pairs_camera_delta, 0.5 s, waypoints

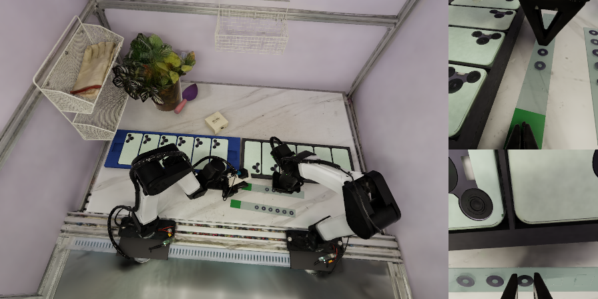R 228 161 954, -3 49 87, 99 14 -5, 13. L 82 144 961, 86 16 48, 10 87 -48, 2. Camera 919, 2 -49 -87

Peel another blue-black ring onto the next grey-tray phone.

R: position x=+22 y=-63 z=-38 rotation rx=-0.2 ry=-0.3 rz=-0.1 grip=-7 | L: position x=-4 y=+5 z=+6 rotation rx=-1.0 ry=-1.4 rz=+0.8
